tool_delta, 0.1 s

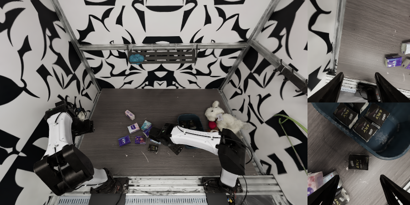R 121 725 269, 31 91 28, 68 0 -74, 86. L -389 640 297, -2 99 14, 97 -1 25, 67. Camera 801, 0 78 63, 100 0 0

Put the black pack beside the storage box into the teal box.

R504498497497501508501 L500500500500500500501
